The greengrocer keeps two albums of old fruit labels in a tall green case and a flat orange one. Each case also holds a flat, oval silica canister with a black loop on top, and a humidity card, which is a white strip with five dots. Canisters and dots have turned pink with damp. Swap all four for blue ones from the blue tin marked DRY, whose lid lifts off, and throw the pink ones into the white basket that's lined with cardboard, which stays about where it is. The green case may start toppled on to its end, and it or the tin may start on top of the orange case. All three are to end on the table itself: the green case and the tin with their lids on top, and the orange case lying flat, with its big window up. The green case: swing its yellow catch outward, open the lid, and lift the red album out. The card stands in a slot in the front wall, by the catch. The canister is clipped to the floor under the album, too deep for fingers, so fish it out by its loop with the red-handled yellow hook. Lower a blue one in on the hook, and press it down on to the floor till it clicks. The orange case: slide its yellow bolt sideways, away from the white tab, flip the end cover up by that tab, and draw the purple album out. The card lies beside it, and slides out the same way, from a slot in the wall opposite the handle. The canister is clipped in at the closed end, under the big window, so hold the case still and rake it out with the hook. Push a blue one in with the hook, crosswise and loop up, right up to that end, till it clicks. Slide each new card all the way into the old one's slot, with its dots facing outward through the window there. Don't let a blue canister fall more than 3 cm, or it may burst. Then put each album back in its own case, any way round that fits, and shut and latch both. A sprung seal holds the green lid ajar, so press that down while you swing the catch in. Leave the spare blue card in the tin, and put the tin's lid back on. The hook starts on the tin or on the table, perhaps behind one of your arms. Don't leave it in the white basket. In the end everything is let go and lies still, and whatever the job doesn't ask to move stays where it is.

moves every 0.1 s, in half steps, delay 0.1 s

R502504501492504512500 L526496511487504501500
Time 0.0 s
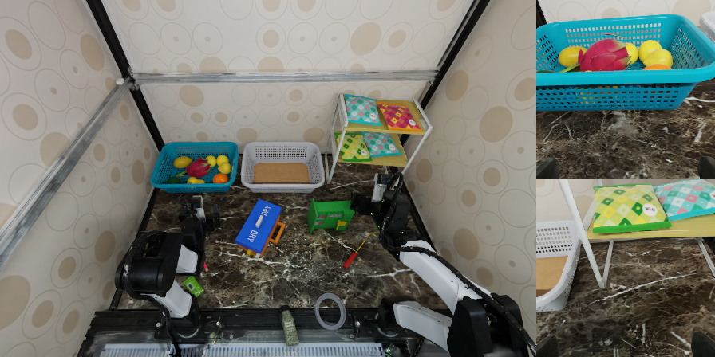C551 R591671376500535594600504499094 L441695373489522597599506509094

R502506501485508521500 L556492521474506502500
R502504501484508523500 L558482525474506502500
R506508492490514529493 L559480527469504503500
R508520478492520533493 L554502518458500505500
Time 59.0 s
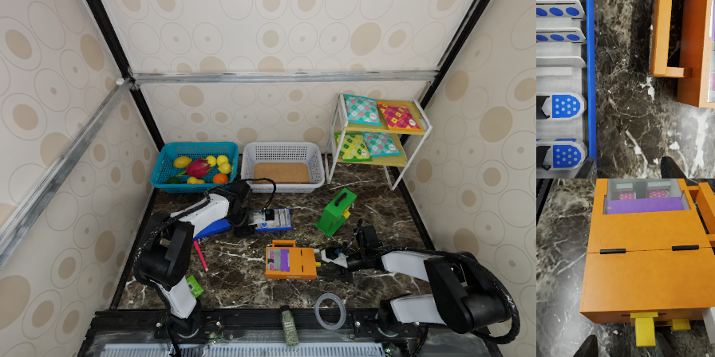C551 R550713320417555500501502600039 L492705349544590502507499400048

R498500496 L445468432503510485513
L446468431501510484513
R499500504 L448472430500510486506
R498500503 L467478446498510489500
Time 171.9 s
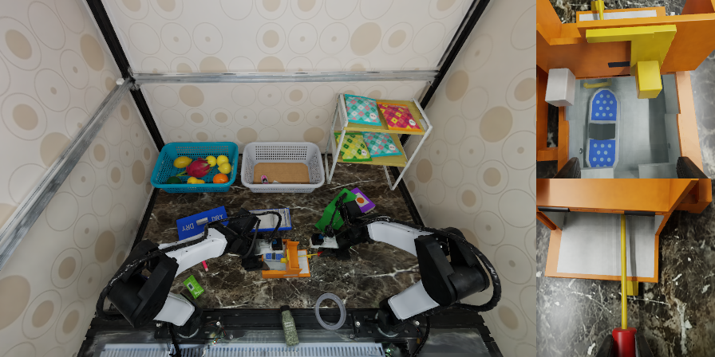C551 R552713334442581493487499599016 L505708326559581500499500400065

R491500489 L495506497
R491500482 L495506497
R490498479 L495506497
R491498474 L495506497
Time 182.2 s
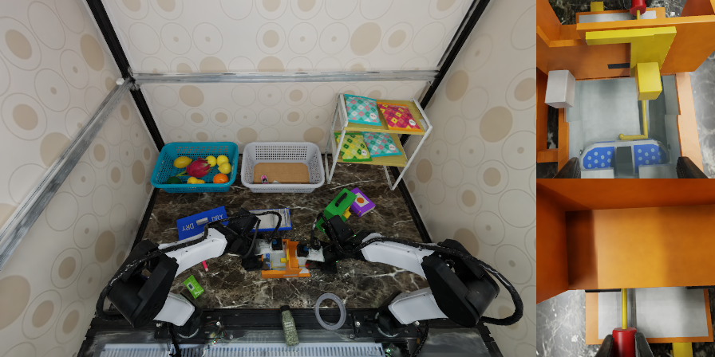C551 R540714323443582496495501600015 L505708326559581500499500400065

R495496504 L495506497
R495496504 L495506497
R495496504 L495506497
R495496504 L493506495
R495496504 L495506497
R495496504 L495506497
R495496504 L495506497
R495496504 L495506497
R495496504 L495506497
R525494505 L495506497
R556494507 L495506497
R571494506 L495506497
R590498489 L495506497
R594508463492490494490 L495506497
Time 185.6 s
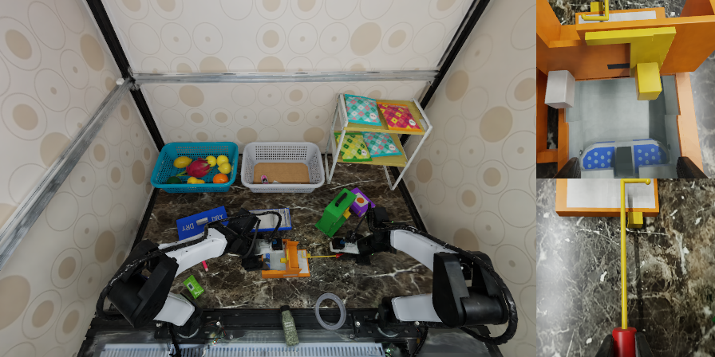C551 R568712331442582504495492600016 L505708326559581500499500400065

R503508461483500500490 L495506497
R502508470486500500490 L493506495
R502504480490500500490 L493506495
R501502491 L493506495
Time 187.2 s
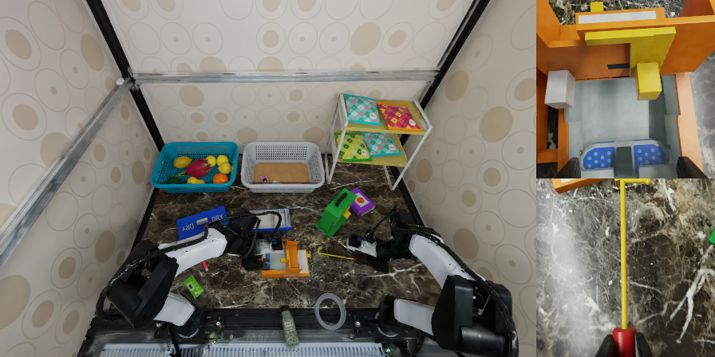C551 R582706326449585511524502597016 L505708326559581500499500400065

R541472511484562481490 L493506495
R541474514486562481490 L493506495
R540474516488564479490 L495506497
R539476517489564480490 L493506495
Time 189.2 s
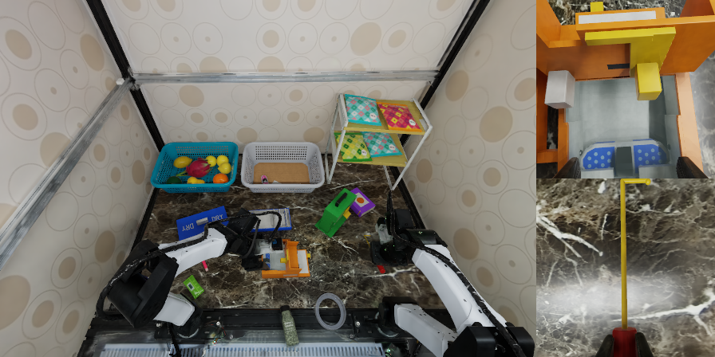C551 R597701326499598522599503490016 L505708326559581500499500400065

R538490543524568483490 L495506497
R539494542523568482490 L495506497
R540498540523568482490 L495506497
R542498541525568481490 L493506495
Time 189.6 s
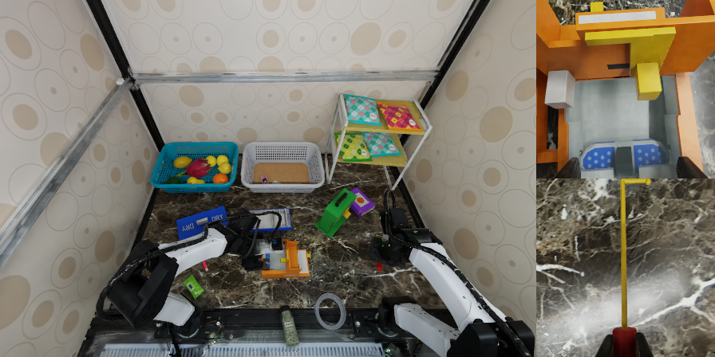C551 R599701327510597523593499463016 L505708326559581500499500400065

R541498543528568481490 L493506495
R541498543529568479490 L495506497
R541498543530568477490 L495506497
R543500544531568476490 L495506497
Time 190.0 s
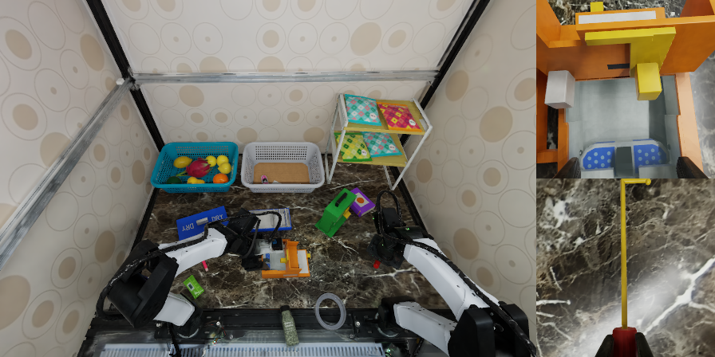C551 R602704329521595521579496438016 L505708326559581500499500400065

R543500544531566476490 L495506497
R543500544533566474490 L493506495
R543502544534566472490 L495506497
R541502543535564471490 L493506495
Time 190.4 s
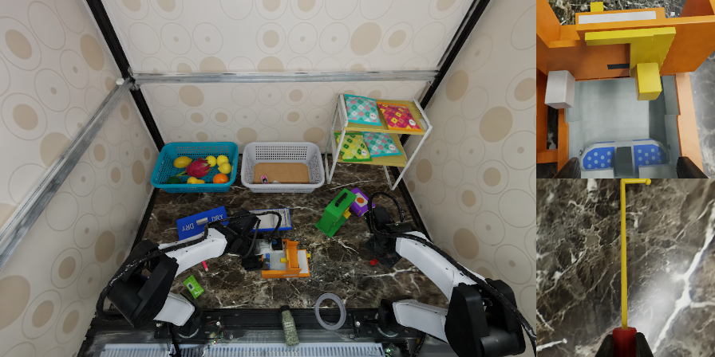C551 R605708331533593516558494418016 L505708326559581500499500400065

R541502546534564468490 L493506495
R540504545534562465490 L493506495
R539504546532562464490 L493506495
R534500550531554463490 L493506495
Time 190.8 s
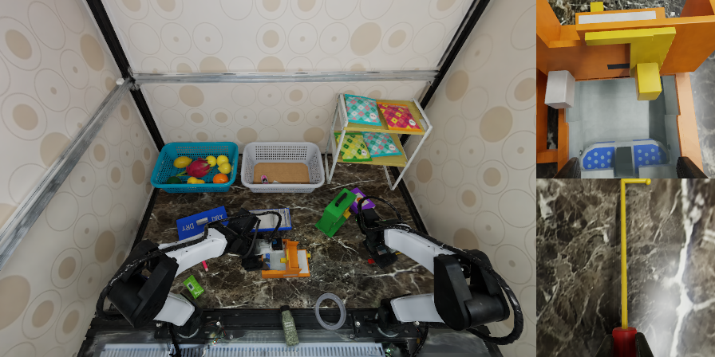C551 R608714331547588507532491406016 L505708326559581500499500400065

R529498547528546466490 L495506497
R523498540524536468490 L495506497
R521494534522528472490 L495506497
R518494530519518476490 L495506497
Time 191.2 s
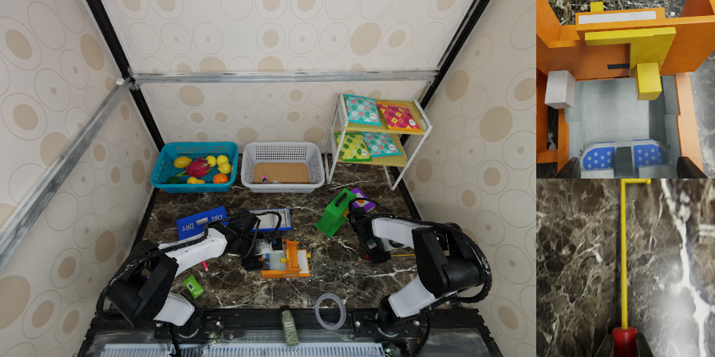C551 R611717334557582500510493401016 L505708326559581500499500400065

R516494526515510481490 L495506497
R516498523514506483490 L493506495
R512500525515504486490 L493506495
R510498524514502487490 L493506495
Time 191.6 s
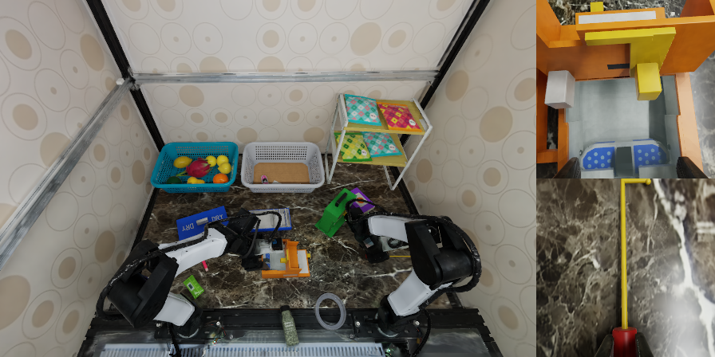C551 R611718335560580498505494400016 L505708326559581500499500400065

R508496523512500489490 L495506497
R508496523512500489490 L493506495
R508496523512500489490 L493506495
R508496523512500489490 L495506497
R508496523512500489490 L495506497
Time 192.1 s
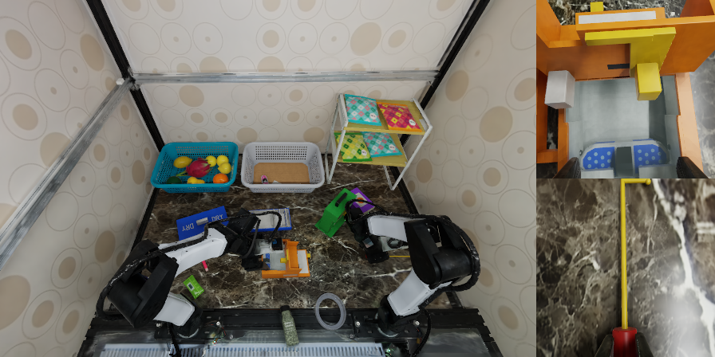C551 R612719335561579498504494400016 L505708326559581500499500400065

R508496523511500491490 L495506497
R506496519510500492490 L495506497
R504496512506500495490 L493506495
R503496507 L495506497
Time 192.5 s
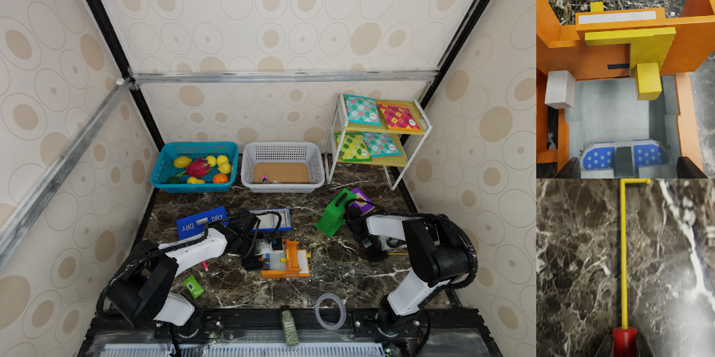C551 R613719337563577501504499400016 L505708326559581500499500400065

R501496503 L493506495
L495506497
L495506497
L493506495
L495506497
L495506497
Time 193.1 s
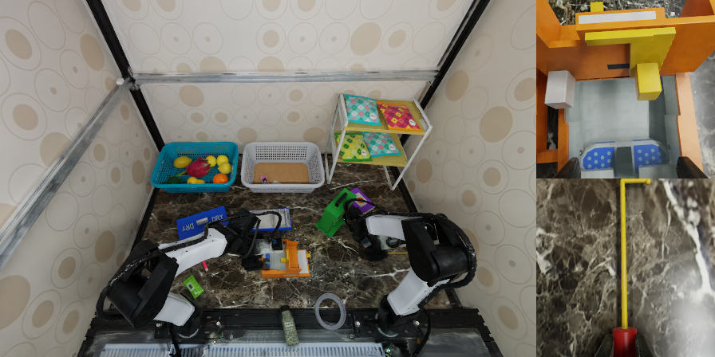C551 R613719338564577502504500400016 L505708326559581500499500400065

R501498498 L493506495
R502498497 L493506495
R502498497 L495506497
R502498497 L493506495
R502498497 L495506497
R502498497 L495506497
R502498497 L495506497
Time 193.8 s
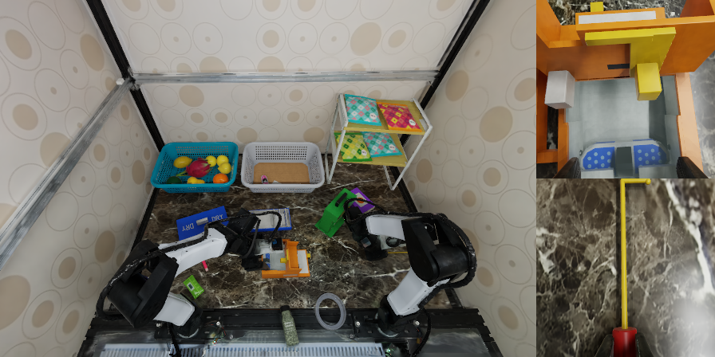C551 R612718338564577502504500400016 L505708326559581500499500400065

L495506497
L493506495
L493506495
L495506497
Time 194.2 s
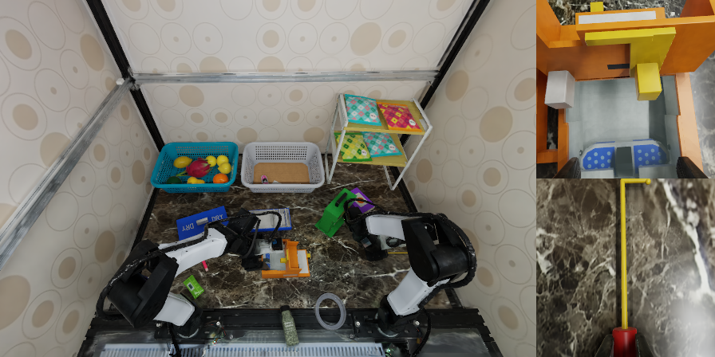C551 R613718338564577502504499400016 L505708326559581500499500400065

R503500499500500500525 L486478495
R503498499500500500525 L479448495
R501498498500500500521 L475428495
R487472498 L464416502499496497500
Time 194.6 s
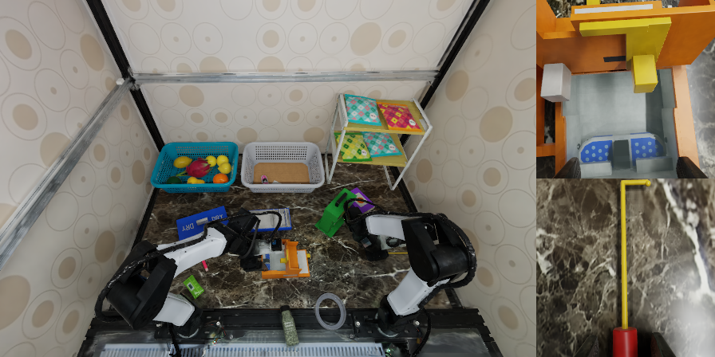C551 R613718338564577502504499400039 L502707325555583498499498400065

R474444499 L462408520507494490500
R464422499 L456412525509492487500
R473436493 L476426517507496486500
R466446486499494502500 L469438520507498483500
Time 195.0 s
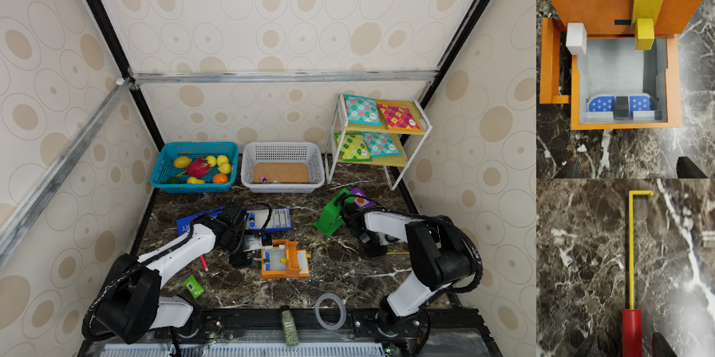C551 R609711340565576504506500400040 L493700326552585499505496400065

R459454479493484500500 L457446524508498481500
R449452482492478502500 L447446531511496481500
R439456490493476503500 L445444530515498479500
R436464490492474504500 L445442530515500479500
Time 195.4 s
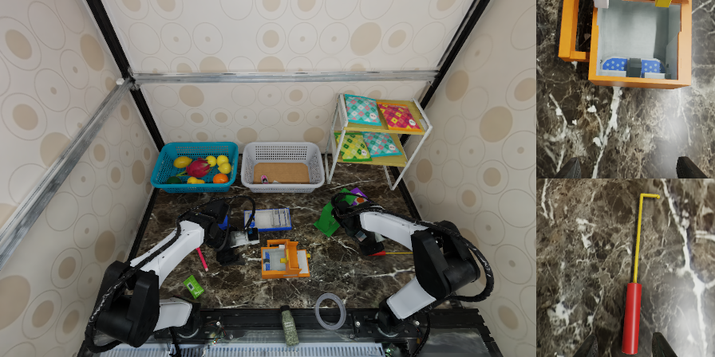C551 R602703339564576510516498401040 L482699328552585501512494401065

R436474490492474504500 L448442532515502479500
R434480493491474506495 L447442534516502480500
R432484497490472508495 L444446532515500479500
R432488499487472508500 L446450528514500480500
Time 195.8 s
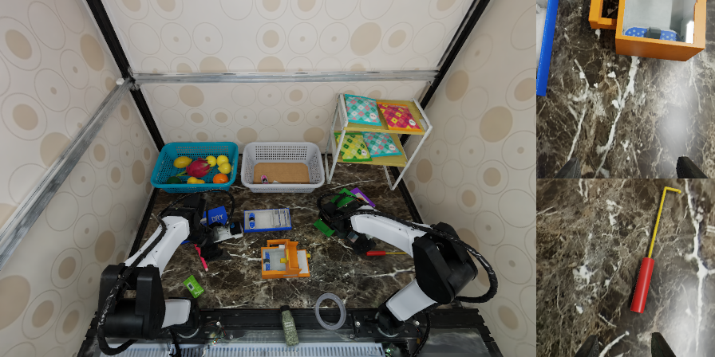C551 R591698340562576519532497405037 L470697331555583504516494402065

R431496501485470507500 L443450529514498480500
R432500504484470506500 L442452531515498481500
R433504505484470506500 L442454531514496483500
R427502510484464506494 L467456526515500486500
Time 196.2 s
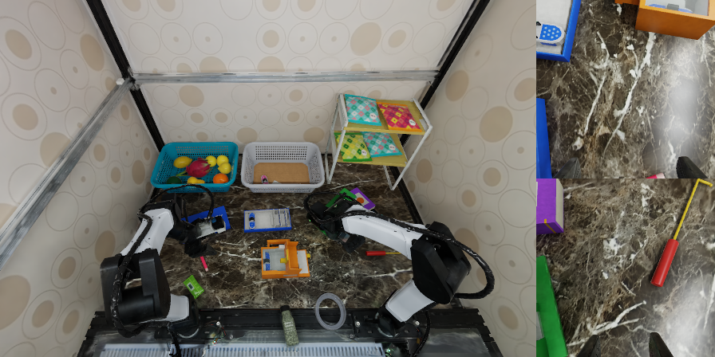C551 R580695342557577528548496412036 L457695334558581508521494402065

R419502515483460507494 L496458519515504486500
R433506512485468507500 L511460515515504489500
R430508517485466507500 L513462516514500487500
R424510523487460508500 L511462520514498487500
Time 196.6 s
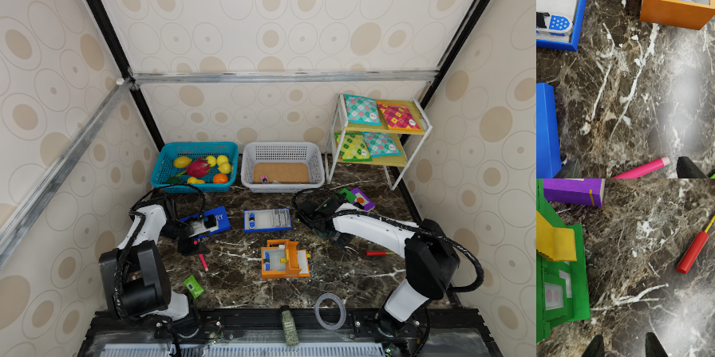C551 R570694345551579534563493422030 L454695335559581508520495402065

R432512521489466509500 L511464520512498489500
R422512524490462510493 L509468518511498491500
R415512528490460510493 L506476512509498494500
R425512524492466512500 L504484505506498495500
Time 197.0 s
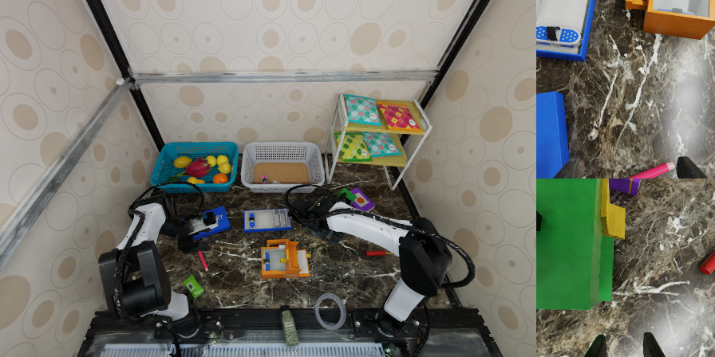C551 R562693349545581539575490435026 L455692337562578510520497402065

R419514526492462512500 L501490503
R413516530492458512500 L499496502
R421516526494466513500
R413518527494462513494
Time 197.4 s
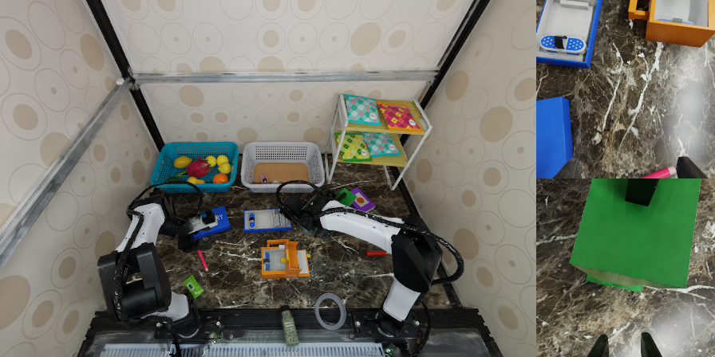C551 R552694353536582544586489450024 L455690337563576512521499402065

R407518526494456513494
R418516524495464514500
R409520522497460515500
R401522524499456516500
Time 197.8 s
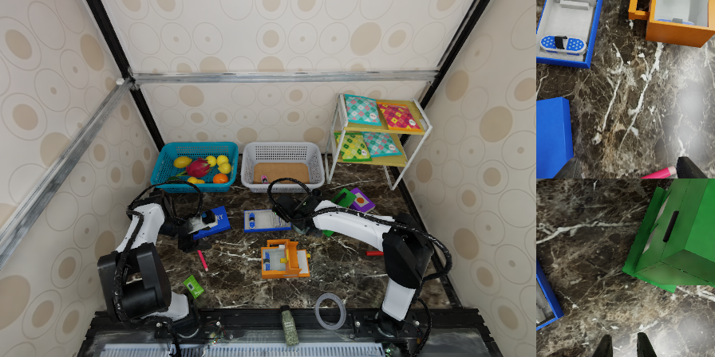C551 R543696356528584547593488466019 L455690337563576512521499402065

R409520522499462516500
R403522521500462517500
R405522517500464517500
R405522517502464518500
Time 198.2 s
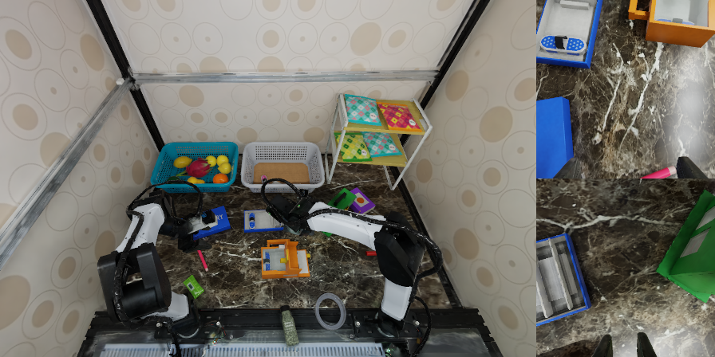C551 R534699358519585550598489482019 L455690337563576512521499402065

R419518515502472518500
R429516514504474519500
R435518513504476519500
R439522511502478518500
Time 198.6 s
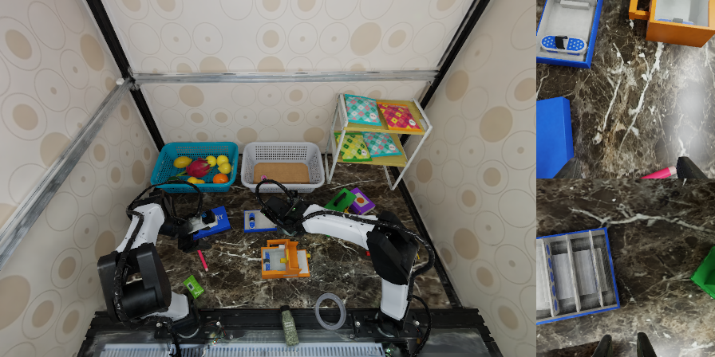C551 R527701359510584553599491495019 L455690337563576513521499402065

R445528506501480516500
R453532501500482514500
R456530501500482514500
R457526502500484514500
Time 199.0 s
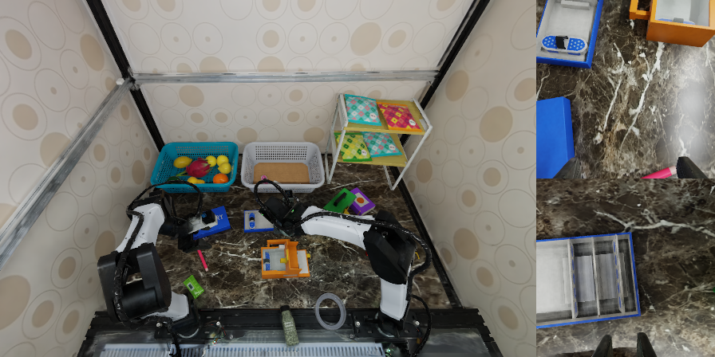C551 R523703361505584554600494502019 L455690337563576513521499402065

R454524503500484514500
R457522502500486514500
R464520499499488512500
R470518498499490512500
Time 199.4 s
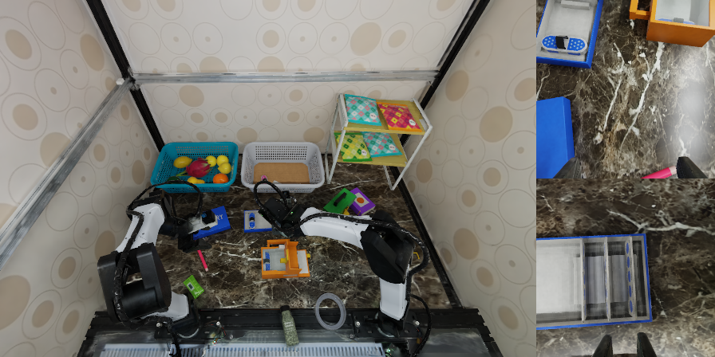C551 R521705361501583555600495506019 L455690337563576513521499402065

R471516497499492512500
R473516496498492510500
R473514496496494512500
R477512498498494510500
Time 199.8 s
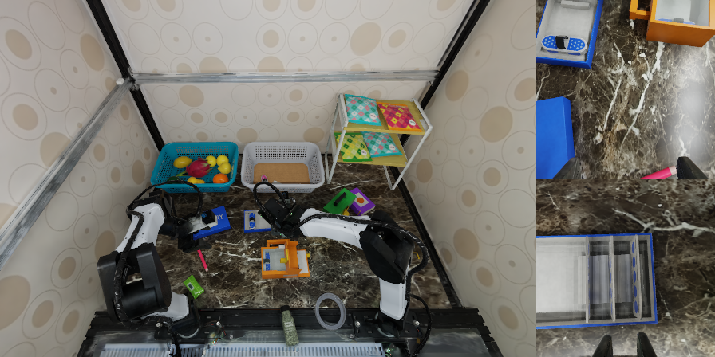C551 R519706361499583555600496508019 L455690337563576513521499402065

R483506500499496509500
R489502502
R493498503
hold
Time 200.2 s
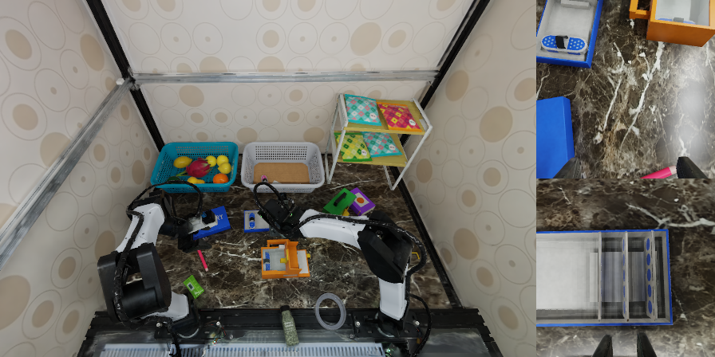C551 R517707361495584554599500510019 L455690337563577513521499402065

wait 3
R510518502498502496500
R520536506497504493500
R519540511497504493500
R514536512498504496500
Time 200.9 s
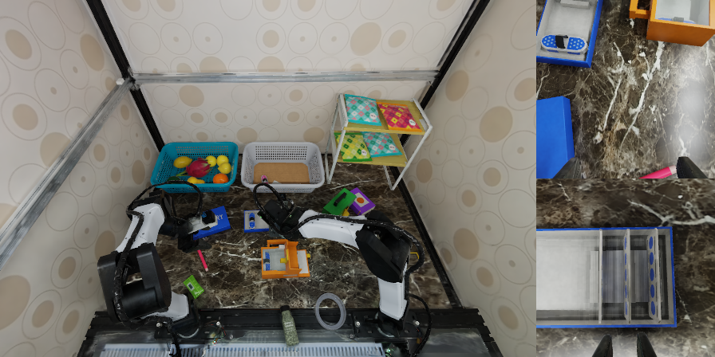C551 R517710361495585553599499510019 L455690337563577513521499402065

R506522519
R502516521
R501516520
R499518519
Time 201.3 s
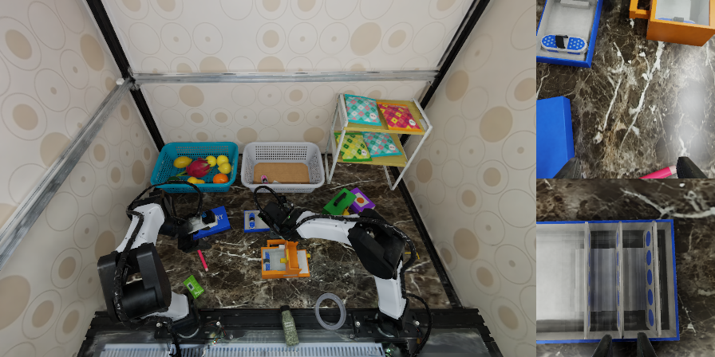C551 R518714362497585553600498509019 L455690337563577513521499402065

R501520520
R501526520
R502528518
R500522510498500499500
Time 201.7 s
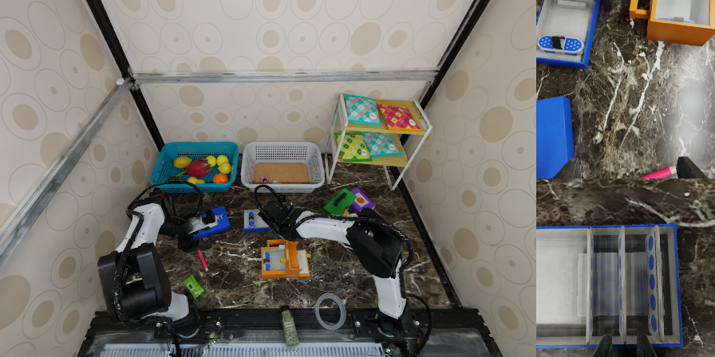C551 R516714364495583555600500509019 L455690337563577513521499402065

R498514499498498499500
R500506490
R503506492
R503506492
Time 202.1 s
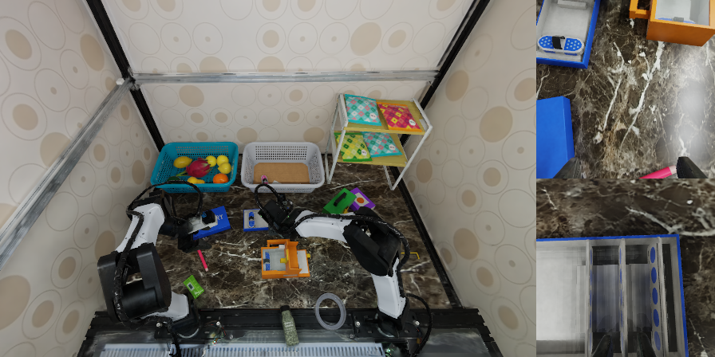C551 R516716366495583556600500509019 L455690337563577513521499402065

R503506492
R503506492497498498482
R503506492497498498482
R503506492497498498494
R506506492
